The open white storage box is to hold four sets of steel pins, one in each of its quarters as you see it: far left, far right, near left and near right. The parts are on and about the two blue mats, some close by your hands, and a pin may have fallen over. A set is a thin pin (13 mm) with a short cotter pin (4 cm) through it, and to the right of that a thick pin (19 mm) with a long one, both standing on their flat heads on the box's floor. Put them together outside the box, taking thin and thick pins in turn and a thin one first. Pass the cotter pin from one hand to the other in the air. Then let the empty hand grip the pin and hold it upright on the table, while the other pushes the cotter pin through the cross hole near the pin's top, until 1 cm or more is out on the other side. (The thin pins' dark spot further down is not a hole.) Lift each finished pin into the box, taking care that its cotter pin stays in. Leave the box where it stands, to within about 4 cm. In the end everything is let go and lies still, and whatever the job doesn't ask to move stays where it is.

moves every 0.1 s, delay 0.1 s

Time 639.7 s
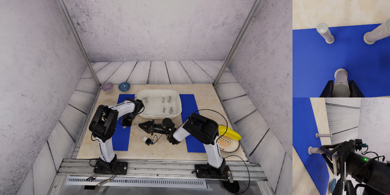C549 R484682349402502521498400501003 L453701363450587505510500600019

L500499500499500500492
L500499500500500500492
L500492500500500500492
L500484500
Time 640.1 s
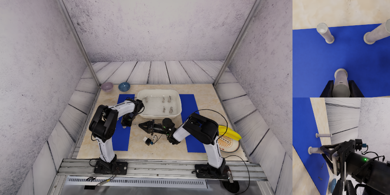C549 R484682349402502521498400501003 L453701363450587505510500600019

L500484498500508500490
L500485497500516501490
L500486496501523501490
L499487497502527501490
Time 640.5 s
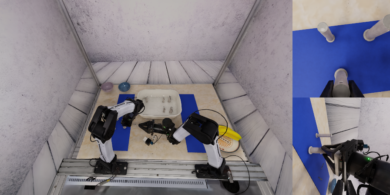C549 R484682349402502521498400501003 L454700362452587506517503598019

L499487500504529501490
L499488503505530501490
L500488505505531501490
L501488507506531502490
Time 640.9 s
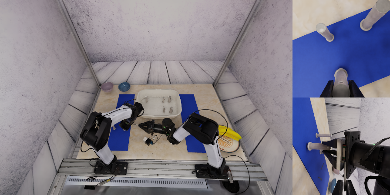C549 R484682349402502521498400501003 L455699358457589516542504591019

L501488508506531502490
L502488508506531502490
L502488508506531501490
R499499502 L503489507506531501490
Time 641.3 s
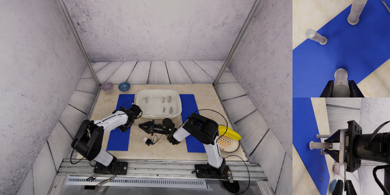C549 R484682349402503520498400502003 L455698356463589527563503577019

R499498502 L505490506506531500490
R499498502 L506490508506530499490
R499499502 L507489509506530499490
R499499502 L507489510507530498490
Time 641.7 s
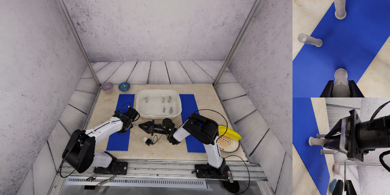C549 R484682349402503521498400502003 L455697353473589536585505552019

R499499501 L506489510507530498490
L507489510508530498490
L508488511508531498490
L509488511508531497490
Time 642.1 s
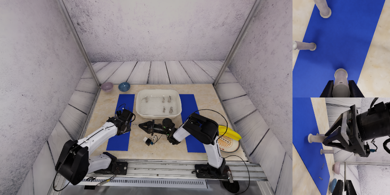C549 R484682349402503521498400502003 L455697351485590541596504527019

R501512498501492500497 L509488511508531497490
R503526495500485499497 L510487512509532497490
R502527493500485498497 L511488513509524497490
R497533492499484497497 L511487514510521497490
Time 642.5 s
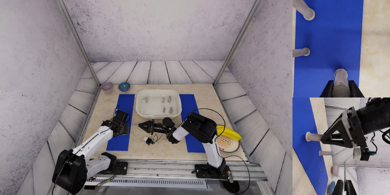C549 R484684350401501517499400501003 L455697349497591541600503500019

R490526489500484498497 L510487515510518496490
R486525490501484499497 L508486515511516496490
R489527490500485497497 L507486516511514496490
R493525490500488497497 L508486516511512496490
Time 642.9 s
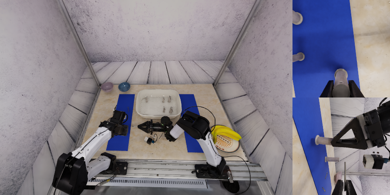C549 R481690350400502505498400501003 L456697348505592540599502484019

R498519490500491497497 L507486515511517496490
R501517492499494497497 L508486514511522496490
R502516493499495497497 L508486513511527496490
R502516495499496497497 L510486512511530496490
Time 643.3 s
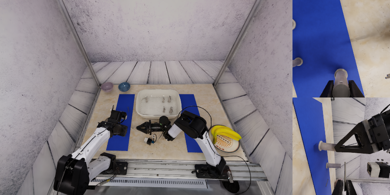C549 R480691349400502498498400500003 L456697348512592538595500470019

R502516496499497497497 L510486510510532495490
R502516496499498497497 L511487509510533495490
R502514496499498497497 L511486510510533495490
R502508497 L512484512511534495490
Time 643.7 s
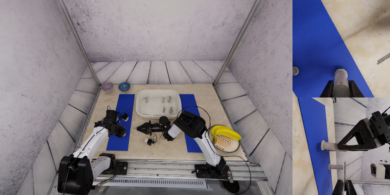C549 R480694348400503496497400501003 L456698346524592532584497447019

R501504498 L512481514512534495490
R501503499 L512481514512534495490
R501503500 L511482513512534494490
R501503500 L510484512511533494490
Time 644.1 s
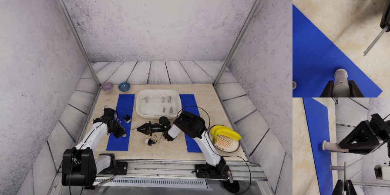C549 R480694348400503495497400500003 L457698345534591523565495424019

R501503500 L509485511511533494490
R501502500 L509485510511533494490
L509486509510532493490
L508487509510532493490
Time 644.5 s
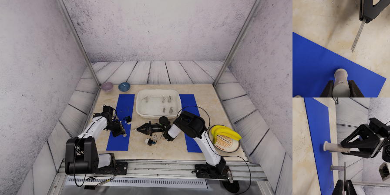C549 R480695348400504495496400501003 L457697346541591512540494409019

L508489508509532493490
L507490507508531493490
L507489507508522493490
L507489506507514493490
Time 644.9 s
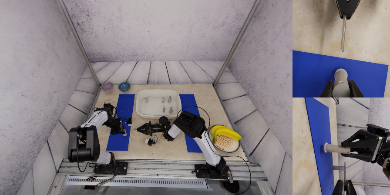C549 R480695348400504495496400501003 L457698346544590500511494401019

L507488506507507493490
L506489507506503493490
L506489508506501493490
L506489509505500493490
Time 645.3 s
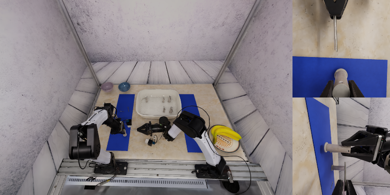C549 R480695348400504495496400501003 L457698346544590497503496400019

L506490508505500494490
L505492506504500496490
L503495503502500498490
L501497502
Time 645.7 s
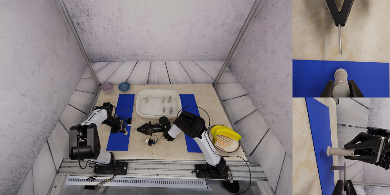C549 R480695348400504495496400501003 L459696347549587500502498400019

L500498502
hold
hold
hold
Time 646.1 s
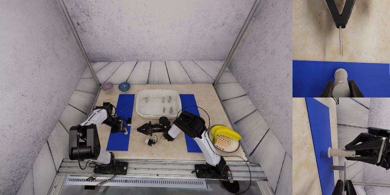C549 R480695348400504495496400501003 L459695348549587501502499400019

R495500499 L499506501
R491501499 L499511501
R491501499 L499511501
R489501501 L500514498
R487501500 L500516495
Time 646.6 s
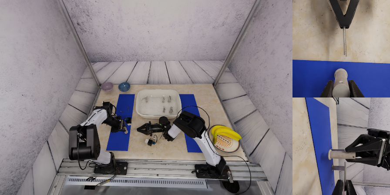C549 R480696348400505495495400501003 L459695349549587503502502400019

R488500501 L500516494497499500490
R488501501 L500515495497499500490
R489501502 L500515495497499500490
R490501502 L500516495496500500490
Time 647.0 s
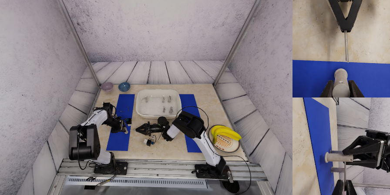C549 R478696347400504494495400501003 L459697349549587504502503400019

R492501501 L500516494496499500490
R494500501 L500516494496499500490
R494500501 L500516494496499501490
R495500501 L501514494496499502490
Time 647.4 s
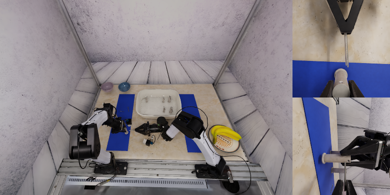C549 R477696348400505495495400501003 L459699349549587504502504400019

R497500501 L501513494496499504490
L501513493495499504490
L500512493495500504490
L498512493496499504490
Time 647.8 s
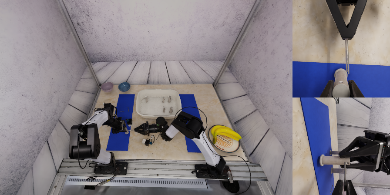C549 R476696348400504495496400501003 L460699350549587504502504400019

L497512493496499504490
L497512493496500504490
L497510494496500503490
L498507497497500502490
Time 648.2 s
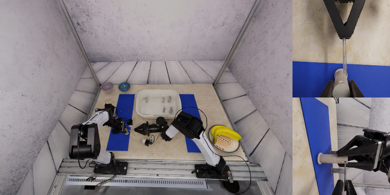C549 R476696348400504495496400501003 L459700349547588503503502400019

L498504498
L499504498
L499504498
L499504498
L499504498
L499504498
L499503498
L499503498
L499504498
L499503498
L499503498
R499500500 L499504498
R499501501 L499503498
R498501501 L499503498
R498502501 L499503498
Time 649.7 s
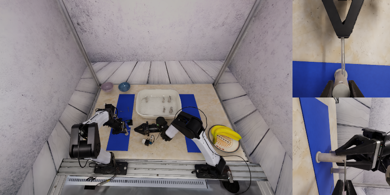C549 R475696348400504495496400501003 L459701349547588502503501400019

R499502501 L499503498
R499501501 L499504498
R499501500 L499503498
R498501501 L499503498
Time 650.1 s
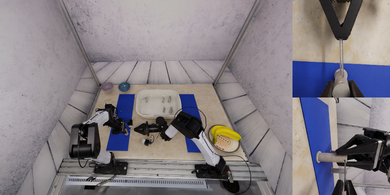C549 R475696349400504495496400501003 L459701349547588502503501400019

R499502500 L499503498
R499502500 L499504498
L499503498
L499503498
